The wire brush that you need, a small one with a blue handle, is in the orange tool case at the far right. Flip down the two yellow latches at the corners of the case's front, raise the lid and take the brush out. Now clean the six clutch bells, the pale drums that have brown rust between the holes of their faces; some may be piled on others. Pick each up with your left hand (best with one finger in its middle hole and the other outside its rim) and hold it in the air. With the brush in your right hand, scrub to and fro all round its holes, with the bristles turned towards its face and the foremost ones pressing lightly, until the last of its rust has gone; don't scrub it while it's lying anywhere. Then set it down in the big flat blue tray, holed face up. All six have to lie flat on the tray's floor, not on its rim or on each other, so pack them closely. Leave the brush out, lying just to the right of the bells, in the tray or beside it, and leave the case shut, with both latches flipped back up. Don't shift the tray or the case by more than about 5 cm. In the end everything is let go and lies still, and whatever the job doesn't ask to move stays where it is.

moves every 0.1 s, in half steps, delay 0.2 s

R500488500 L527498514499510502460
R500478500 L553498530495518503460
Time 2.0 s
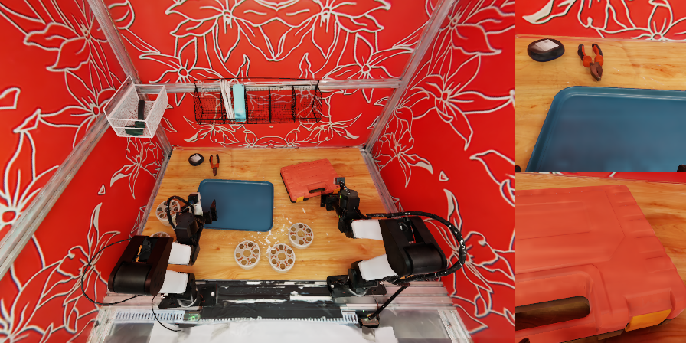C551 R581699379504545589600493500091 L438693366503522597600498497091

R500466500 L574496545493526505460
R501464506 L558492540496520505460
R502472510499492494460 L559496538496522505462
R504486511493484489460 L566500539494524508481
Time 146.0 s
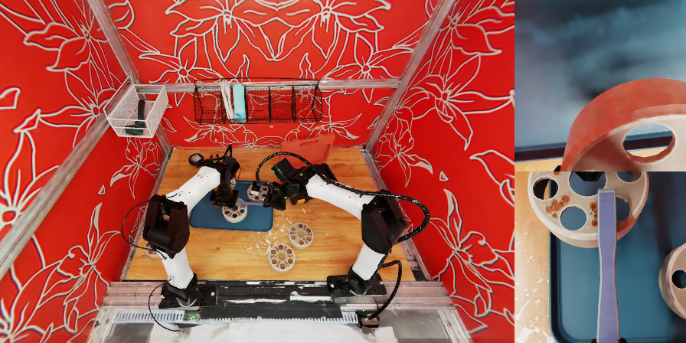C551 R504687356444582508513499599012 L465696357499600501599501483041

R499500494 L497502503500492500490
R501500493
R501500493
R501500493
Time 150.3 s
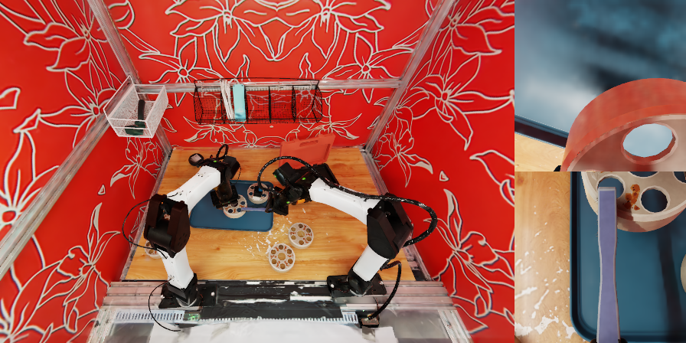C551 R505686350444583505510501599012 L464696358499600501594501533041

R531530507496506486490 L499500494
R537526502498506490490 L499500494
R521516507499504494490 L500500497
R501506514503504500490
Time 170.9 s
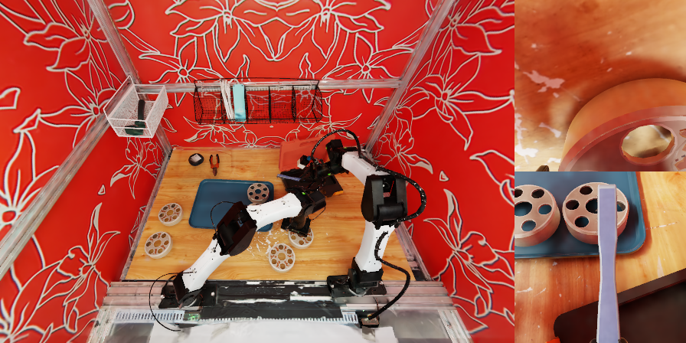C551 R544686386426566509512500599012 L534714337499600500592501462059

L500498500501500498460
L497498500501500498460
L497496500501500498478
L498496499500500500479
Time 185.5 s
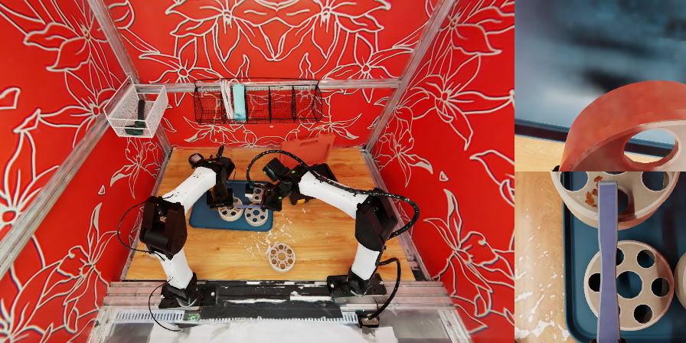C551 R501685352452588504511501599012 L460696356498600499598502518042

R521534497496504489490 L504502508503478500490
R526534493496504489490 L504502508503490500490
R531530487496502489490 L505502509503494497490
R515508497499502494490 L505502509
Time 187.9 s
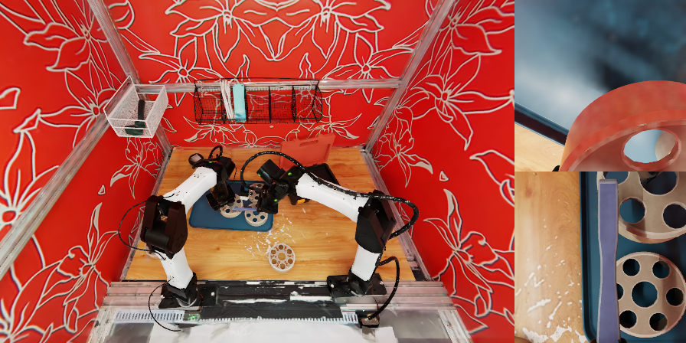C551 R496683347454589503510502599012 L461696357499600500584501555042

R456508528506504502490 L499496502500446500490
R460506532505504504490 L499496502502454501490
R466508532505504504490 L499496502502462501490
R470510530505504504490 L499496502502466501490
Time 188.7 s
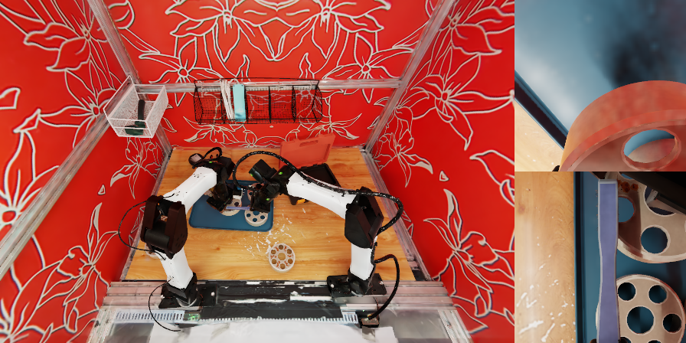C551 R490684350453588503510502599012 L461696357500600499556500583042

R478506526 L497496503502488501490
R481504523 L499496502502494501490
R482506522 L499496502
R482506519 L499496502
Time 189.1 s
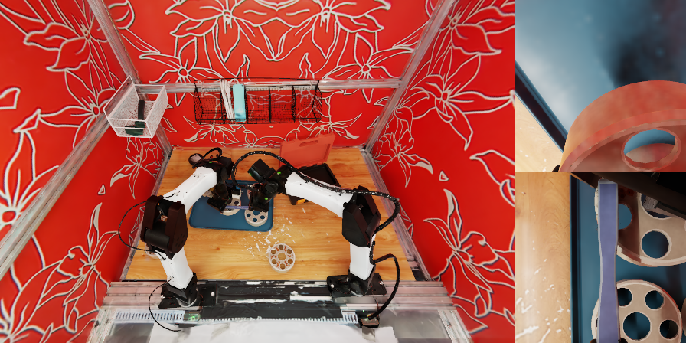C551 R489685351453588504510501599012 L461696357500600499550501587042

R482506519 L497496503
R484506516 L499496502
R491504511 L499496502
R495500506 L499496502
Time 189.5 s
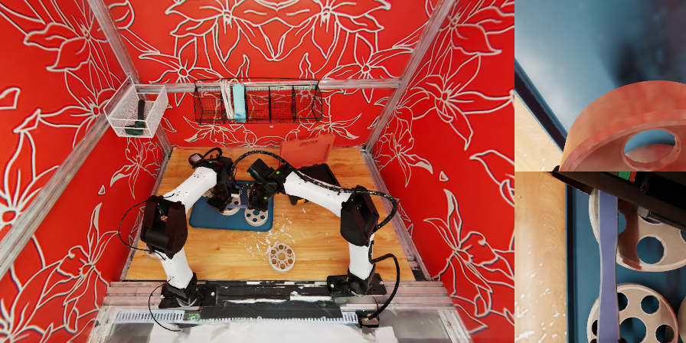C551 R487686353452587504510501599012 L461696357500600499549501587042

R497498503 L496496502
L496496502
hold
hold
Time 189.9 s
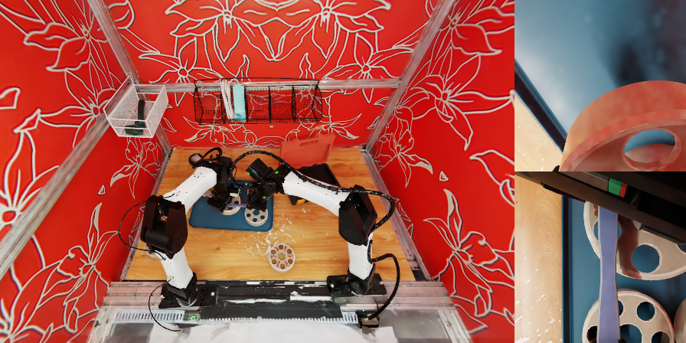C551 R487685354451587505510500599012 L461696357500600500549500587042

hold
hold
hold
R504512498498502493490 L501498498500496500490
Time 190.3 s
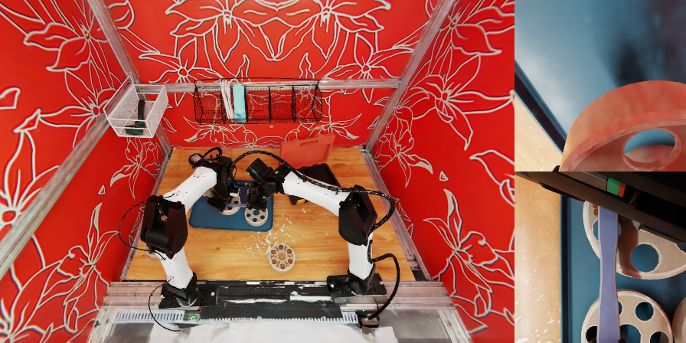C551 R487685354451587506511499599012 L461696357500600500549500587042

R510522498496502489490 L501498498500492500490
R511526486493500486490 L500498500500492500490
R516524471490498487490
R517524467492498488490
R516524464492498488490
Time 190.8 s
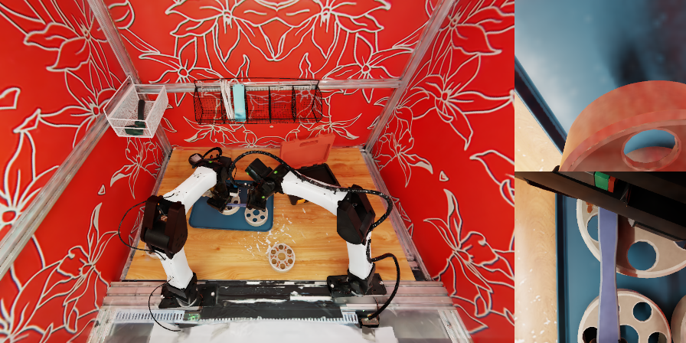C551 R487686355452588506511499599012 L461696357499600500547501588042

R517516488495500491490
R521510512498502493490
R522516489495500491490
R522524461492498488490
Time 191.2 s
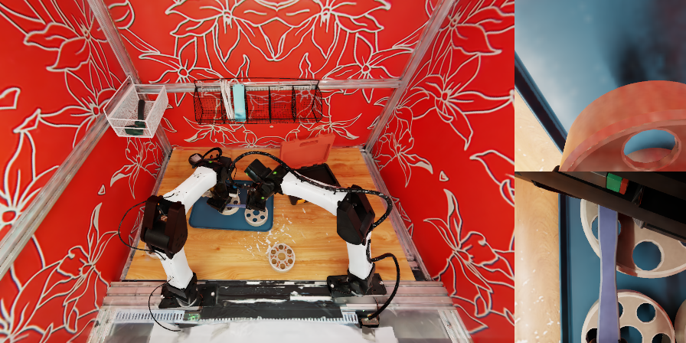C551 R486686354452588506511500599012 L460696357499600500546501589042

R522518479495498491490
R526510506498500493490
R528516482495500491490
R525524454491496485490
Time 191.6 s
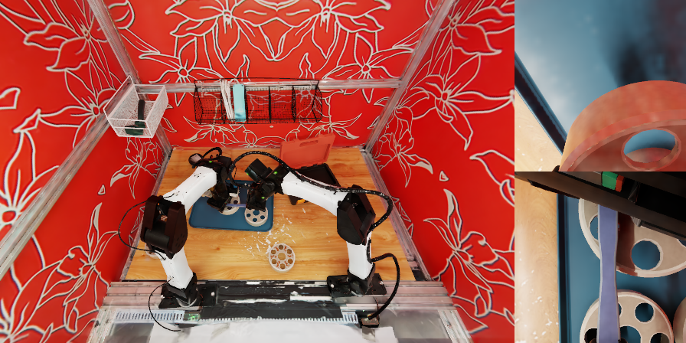C551 R486686354452588506512500599012 L460696357499600500545501589042

R542504462493498489490 L503500500501518498490
R560482477495498491490 L503500500500534500490
R560488490498500493490 L502500501500548500490
R554498500499498494490 L499500502502558501490
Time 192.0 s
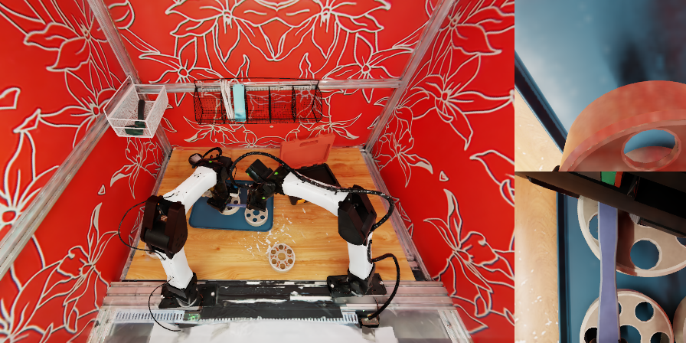C551 R487686354452588506512500599012 L461696357499600499547501588042

R539512496 L499502502502554501490
R528518484499496494490 L498502499500550500490
R531524471495496491490 L497502497499536502490
R539528462491496485490 L497502497499524502490
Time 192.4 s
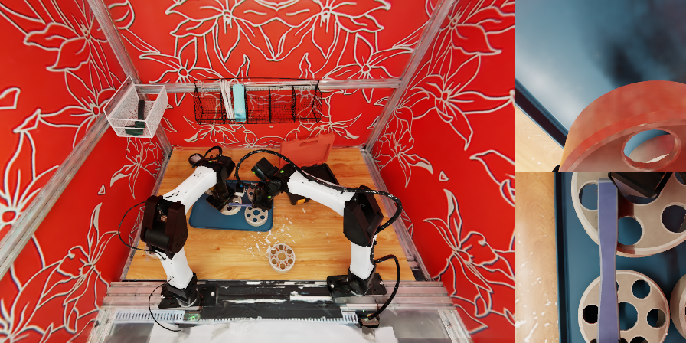C551 R492686354453588506512500599012 L461696358500600500565500576042

R540526461491498485490 L500502497499514502490
R542524459491498485490 L498502496499510502490
R531514481496500489490 L498502496499508502490
R518506500498500493490 L498502499500506500490
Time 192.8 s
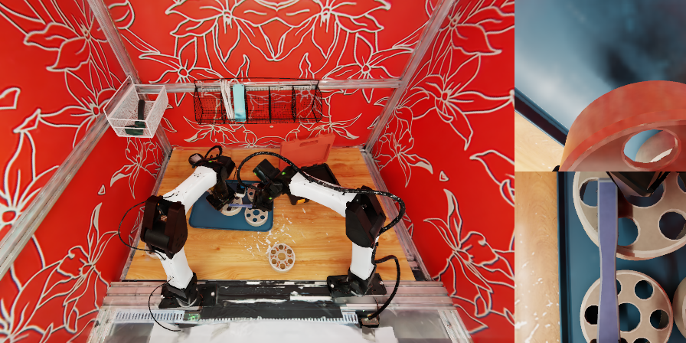C551 R493687353451587506512500599012 L461696358500600500573500569042

R528514484496498489490
R540524461491498482490
R529516477495498488490
R520508498498500493490
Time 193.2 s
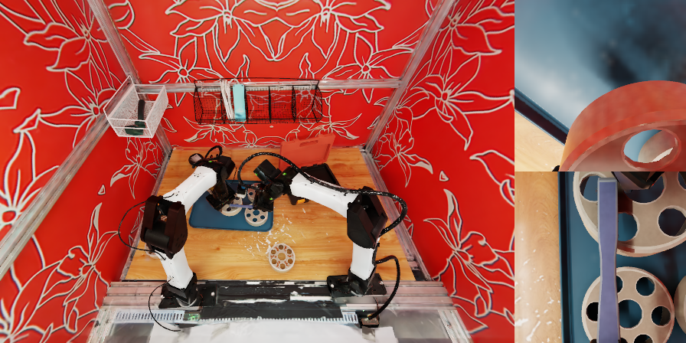C551 R493686353452587506512500599012 L461696357500600500574500567042

R531514481495498488490
R542524459491498482490
R536502475495498488490
R528478494499498494490
R539474496501500511490
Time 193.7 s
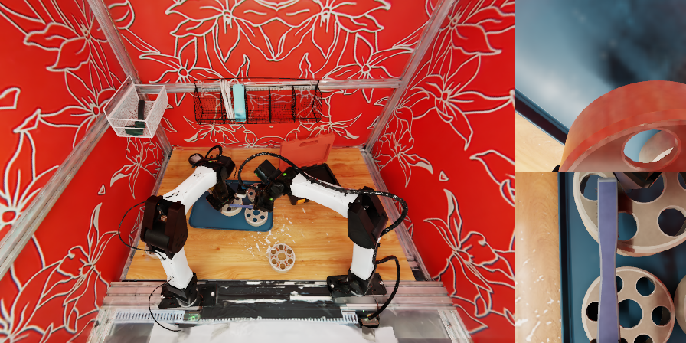C551 R494687353452587507512499599012 L461696358500600500575500566042

R552472491503498528490
R543480507505498538490 L500502497500488500490
R515476526508494540490 L498502496499480502490
R484476538511492540490 L498502496499474502490
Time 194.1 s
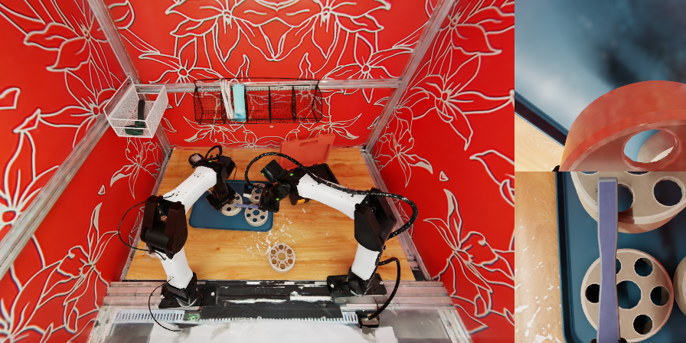C551 R503687353448585507516502599012 L461696358500600501575500566042

R478480523509490530490 L497502497499476502490
R483492514505488525490 L497502497499478502490
R488498511503490521490 L497502497499478502490
R494506511503490518490 L497502497499480502490
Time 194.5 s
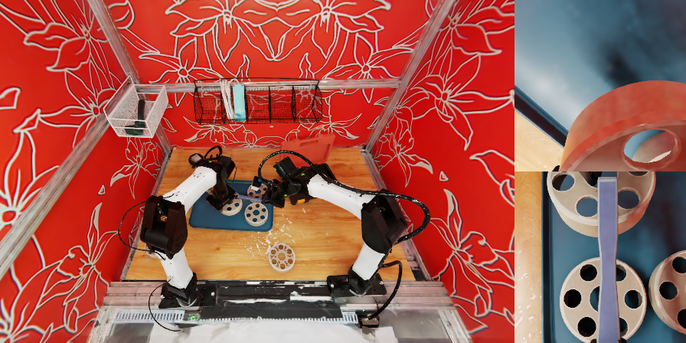C551 R501684359436576511516500599012 L461696358500600500568500573042

R495512509501492514490 L497502497499480502490
R495510506501492514490 L497502497499482502490
R495508506501492514490 L497502497499484502490
R495506506501492514490 L497502497499484502490
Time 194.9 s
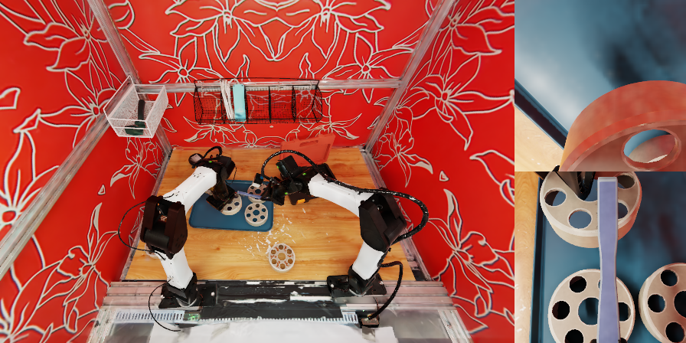C551 R501684363431571512516499599012 L461696358500600500562500578042

R496506505500492513490 L497502497499486502490
R497506497500492510490 L497502497499488502490
R498506490499492507490 L497502497499492502490
R499506486499492504490 L497502497499494502490
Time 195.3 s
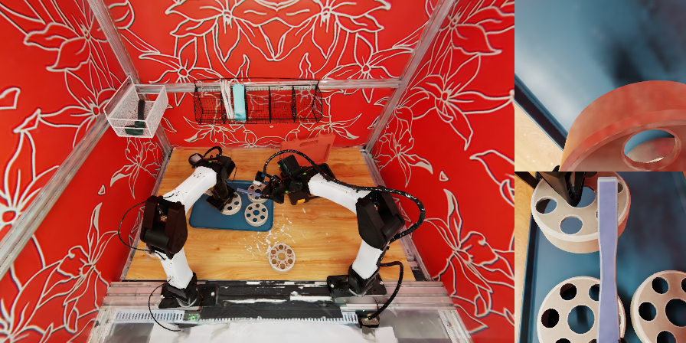C551 R501685365428568512516499599012 L461696358500600500559500581042

R499506486500492503490 L497502497
R499506486500492503490 L497502497
R500506487500494503490 L497502497
R500506487499494502490 L497502497
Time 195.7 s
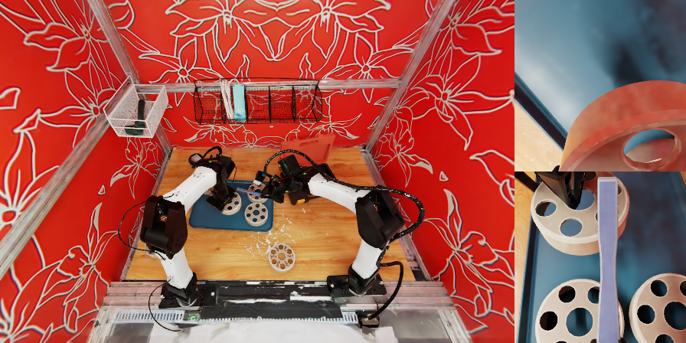C551 R500685366427567512515499599012 L461696358500600500557500582042

R499500492
R498494496
R498496499
hold
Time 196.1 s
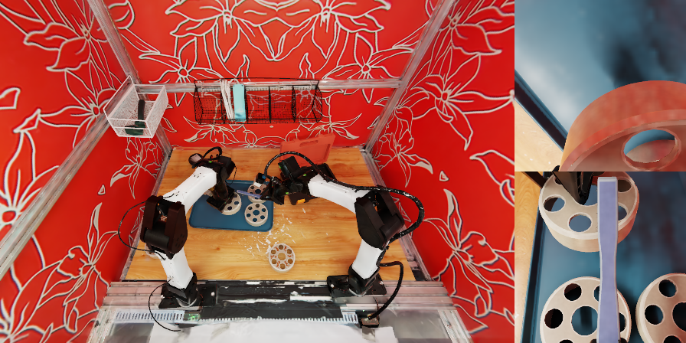C551 R500686364426567509513500599012 L461696357500600500556500583042

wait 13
R500496503
L499502530500512500490
L497504560500526500490
L500504572500530500490
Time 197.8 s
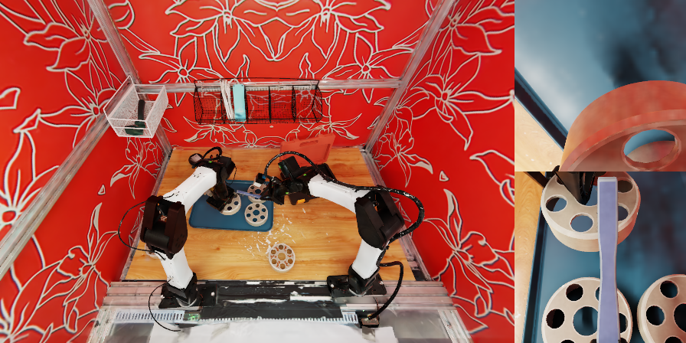C551 R500686364426567509512500599012 L461696357499600500556500583042

L499510590501534498490
L497510591501540498490
L496510580500538500490
L498514581500540500490
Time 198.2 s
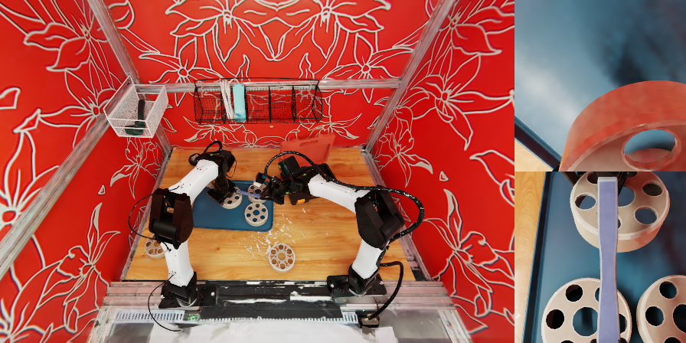C551 R500686364426567509512500599012 L461696369499600500568500573042

L496518580499542502490
L497518570497536500490
L497538547497526500490
L498550522497516500490
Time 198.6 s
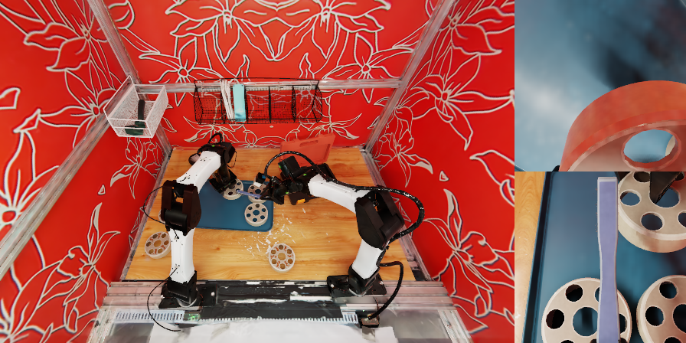C551 R500686364426567509512500599012 L461698382500600502580499560042

L501548508497510500490
L505554509498506499490
L507552511
L508552512
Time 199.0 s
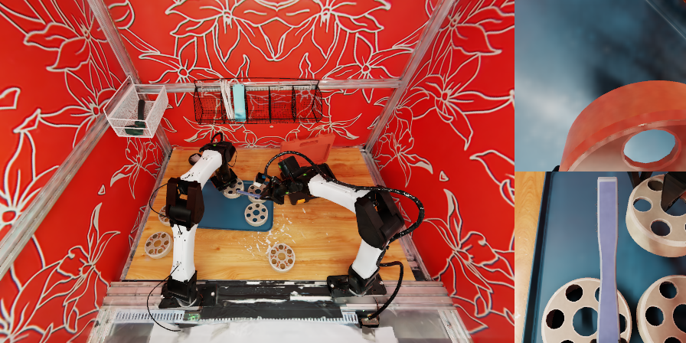C551 R500686364426567509512500599012 L460702383499600500583501556042

L508546512
L507542514
L508540512
L508540512
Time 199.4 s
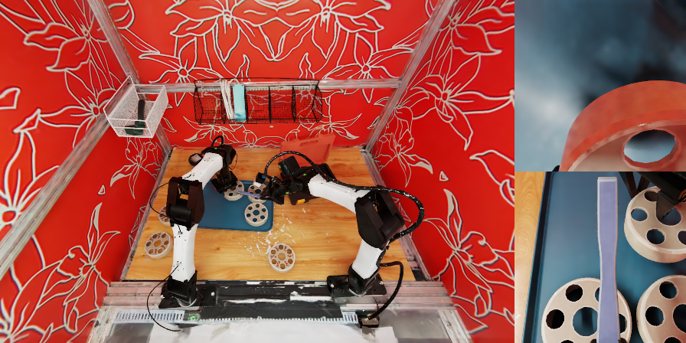C551 R500686364426567509512500599012 L461706383499600501583500556042

L508542509
L508544506
L506538505
L505532507
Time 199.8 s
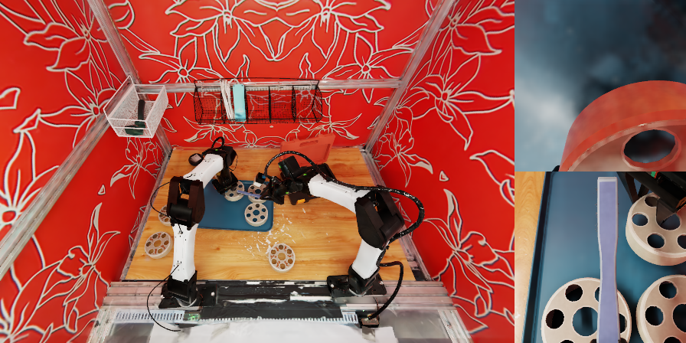C551 R500686364426567509512500599012 L461709384499600502583500556042

L506526508
L505524507
L506524505
L506524505
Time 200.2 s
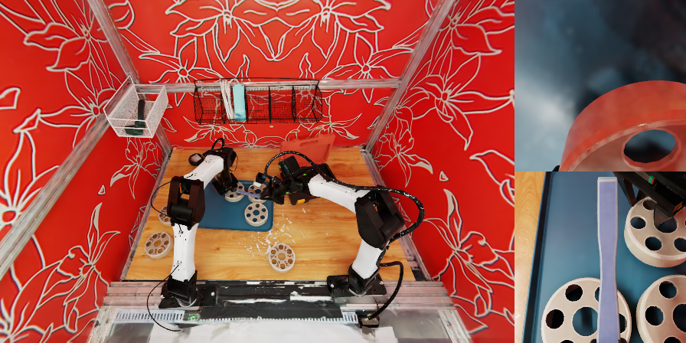C551 R500686364426567509512500599012 L461710384499600501583500556042

L505520504
L505512504
L503502503
L504496501
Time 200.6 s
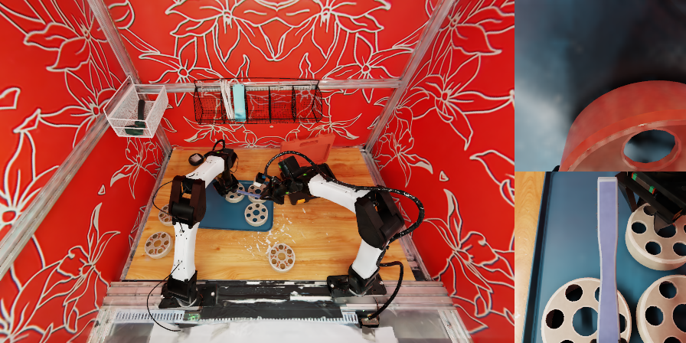C551 R500686364426567509512500599012 L461713385499600500583501555042

L504496501
L503496500
L503496500
L502496501
L502496501
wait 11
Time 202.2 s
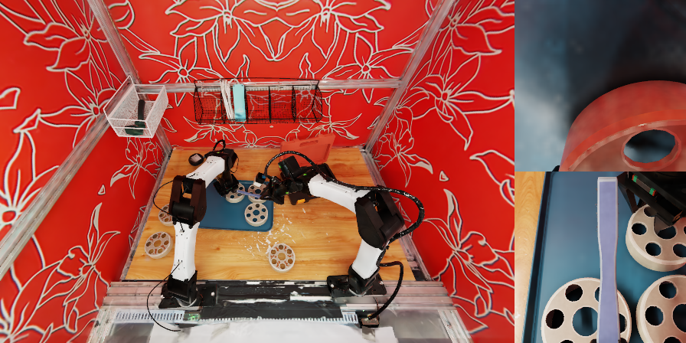C551 R500686364426567509512500599012 L461713385499600501584501555042

hold
hold
R517500524 L500500500500500500518
R532500550 L500500500500500500518
R532502552 L500500500500500500516
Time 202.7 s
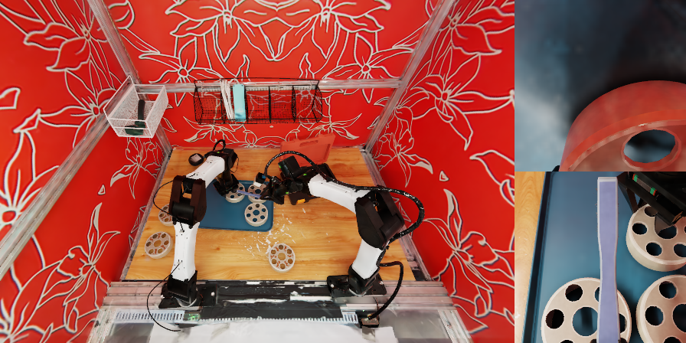C551 R501685365426567509513500599012 L461713385499600501584500555044

R530514545 L496476492
R526524532493492499490 L496448489
R524524530493490499490 L498422490
R529520540492492501490 L512424466497508503500
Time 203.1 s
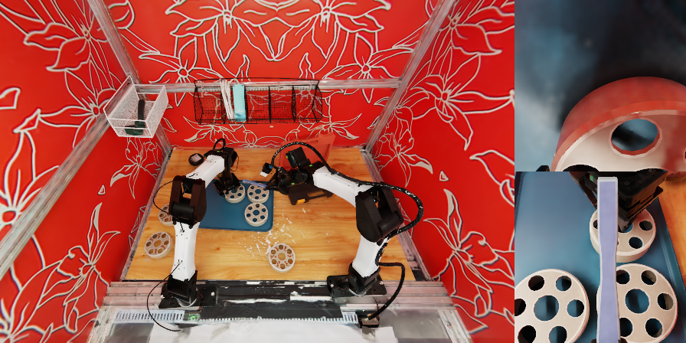C551 R507683376427566514516497599012 L462710386500600501584499555059

R534518546492492501490 L527440436495516503500
R529518540492492501490 L532460420492520504500
R514520514492490501490 L536484413492524504500
R502522491492490501490 L534504411492524504500
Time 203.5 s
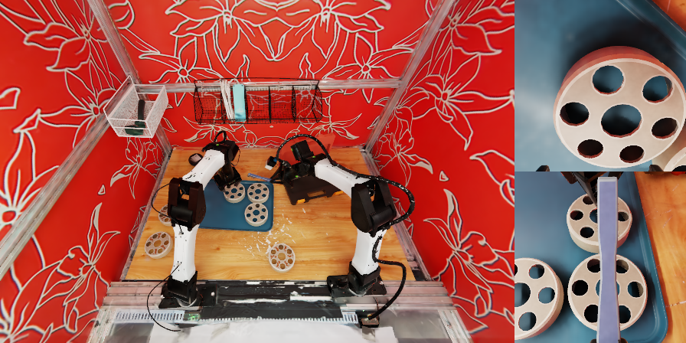C551 R512683385427566515517496598012 L466699383501600504586497551059

R495522481490490502490 L536514413493524505500
R491520482490492502490 L542512421497526503500
R490520484490492502490 L545508426499526502500
R491520485492494501490 L543508429502524501500
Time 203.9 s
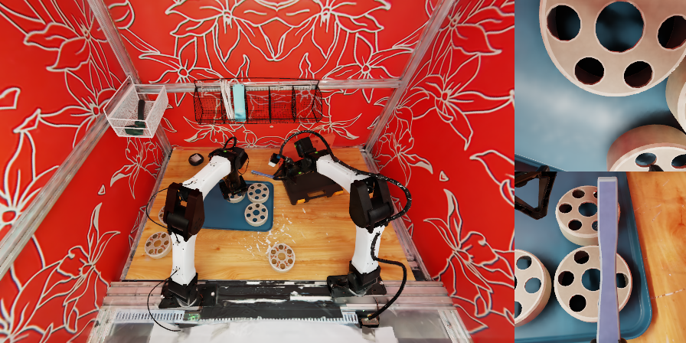C551 R515683387427567514516496599012 L474697368500600500593500537059

R492518488493494502490 L541510428502524501500
R494512492 L541510425499524502500
R495506493 L541510428499524502500
R497504495 L541510428499524502500
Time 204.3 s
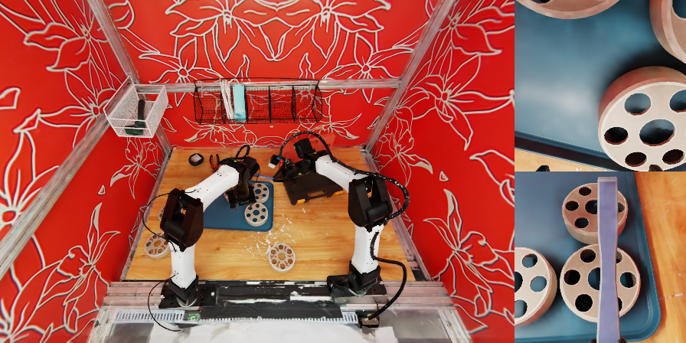C551 R515685386426567511514499599012 L482697358500600501597500525059

R498504496 L540512424499524502500
R497504497 L540512424500524503500
R498504499 L540512424500522503500
L541512425500522503500
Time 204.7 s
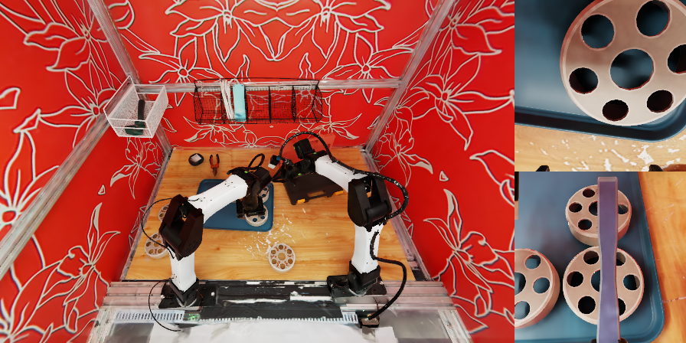C551 R514685386426566510513499599012 L491698346501600501600499509059

L537512427500520503500
L534512427500518503500
L534512427500518503500
L530512432499516504500
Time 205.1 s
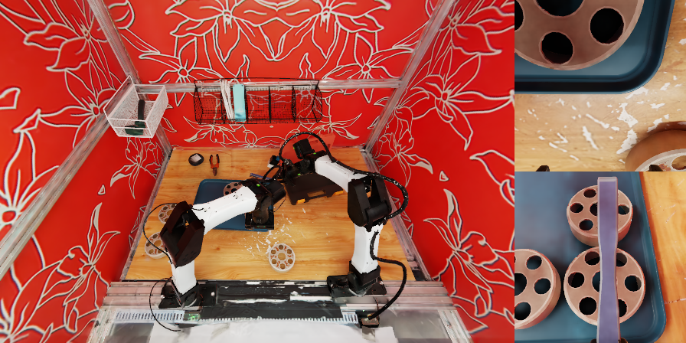C551 R514685386425566510513500599012 L501698332501600501600499491059

L518512453499508504500
L512512461499506504500
L510512466499504504500
L508512468499504504500
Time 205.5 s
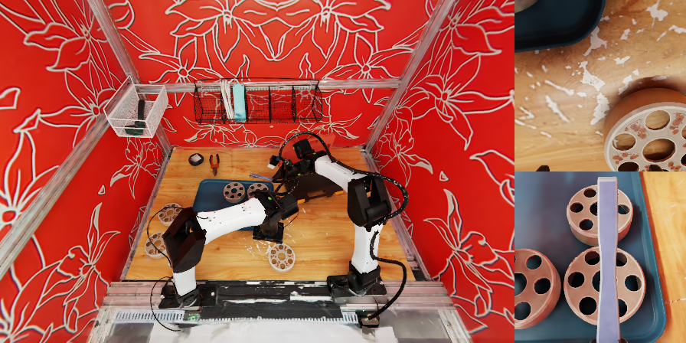C551 R514685386426566510513500599012 L507698323502600501598499480059

L510512469499504504500
L508512475499502504500
L504512483499500504500
L504512485499500504500
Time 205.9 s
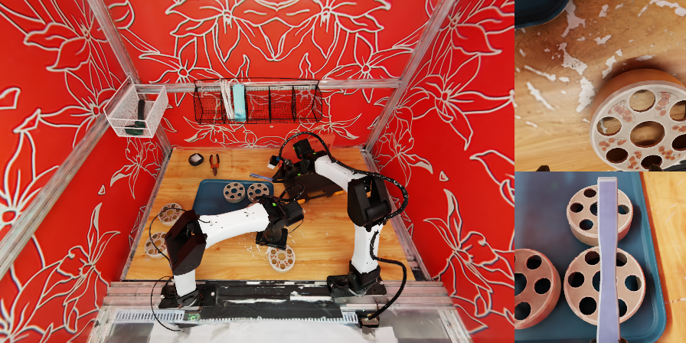C551 R514685386426566510513500599012 L510698317502600501597499475059

L503512487499500504500
L506512487499500504500
L506514487499500504500
L504514493
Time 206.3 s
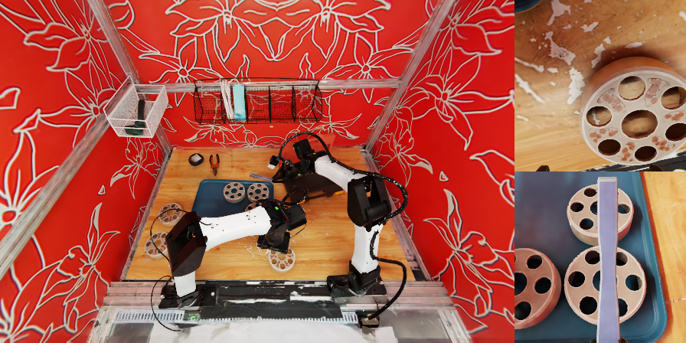C551 R514686386426566510513500599012 L511698315502600501596499472059

L498516496
L497516500499496504500
L496516502499496504500
L496516502499496504500
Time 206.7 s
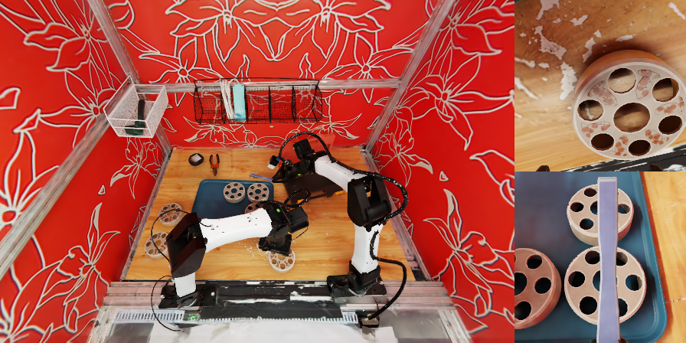C551 R514686386426566510513500599012 L512698314502600501596498471059

L496516502499496504500
L496516502499496504500
L494514501499496504500
L494512501
L494508501
L493506499
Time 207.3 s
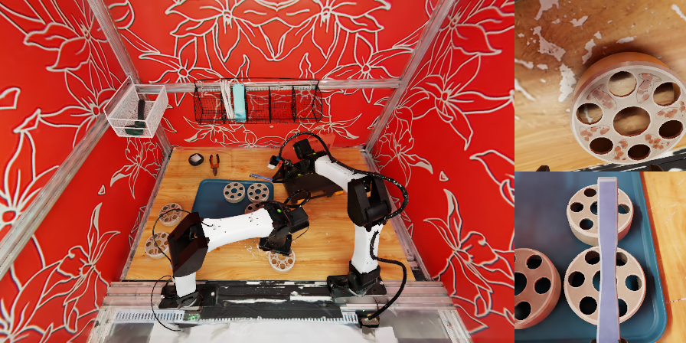C551 R514686386426566510513500599012 L512699314502600501596499473059

L494506498
L494504498
hold
hold
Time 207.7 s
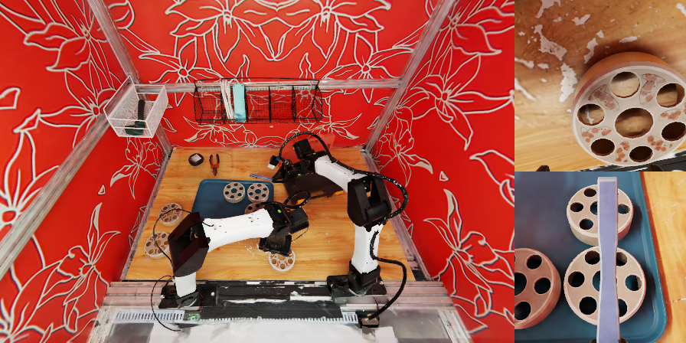C551 R514685386426566510513500599012 L512699314501600500596499473059

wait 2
L499522502
L499540504502502501500
L499542504
L506538508
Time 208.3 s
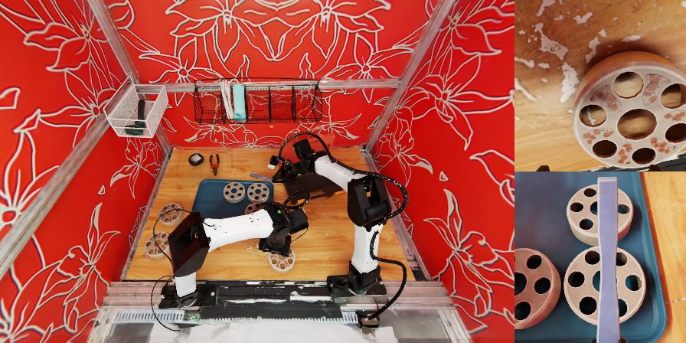C551 R514685386426566510513500599012 L511702313500600500596500473059

L511530506
L511528506
L509520505
L508516506
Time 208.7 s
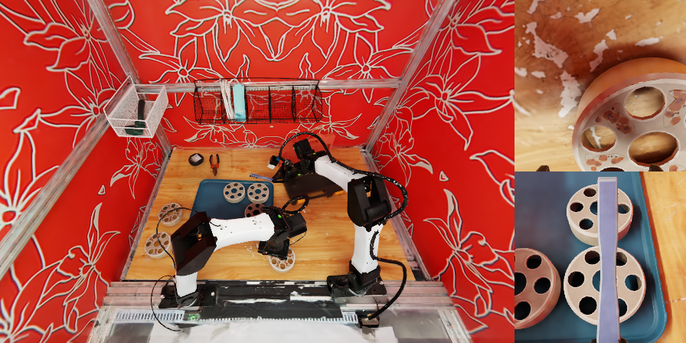C551 R514686386426566510513500599012 L511708313499600500596501473059

L508514506
L506516505
L505520504
L505520504
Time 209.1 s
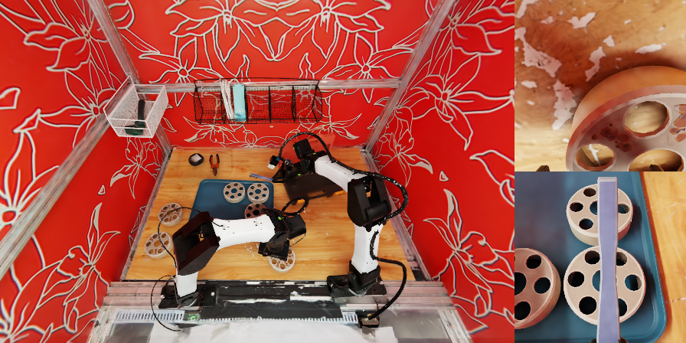C551 R514686386426566510513500599012 L511711313500600500596500473059

L505516504
L505508504
L505502504
L503500503
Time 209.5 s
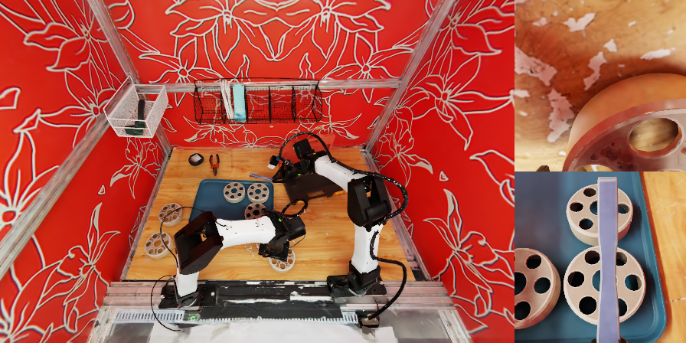C551 R514686386426566510513500599012 L511713313500600500596500473059

hold
hold
L502500501500502500461
L502500501500502500461
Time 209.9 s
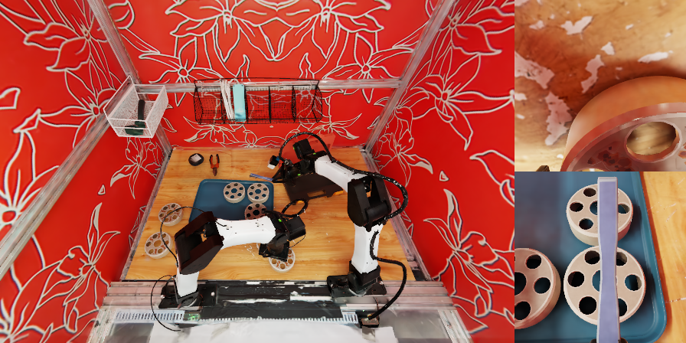C551 R514686386426566510513500599012 L512713314500600501596500473059

L502500501500502500478
L500500500500502500480
L500500500500502500480
L500500500500502500480
